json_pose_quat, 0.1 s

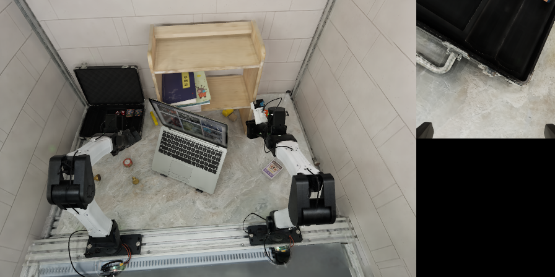R 408 -246 187, 77 37 -52, -32 93 18, 0. L 428 291 75, 55 2 -84, 41 -88 25, 93. Camera -182 -38 956, 56 -4 -83, -7 -100 0
{"right": {"position": [0.408, -0.246, 0.187], "rotation": [0.462, -0.102, 0.866, 0.159], "gripper": 0.000}, "left": {"position": [0.428, 0.291, 0.075], "rotation": [0.061, 0.927, 0.241, 0.281], "gripper": 0.093}}

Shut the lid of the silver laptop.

{"right": {"position": [0.389, -0.212, 0.210], "rotation": [0.384, -0.171, 0.870, 0.258]}, "left": {"position": [0.413, 0.270, 0.072], "rotation": [0.083, 0.936, 0.305, 0.154]}}
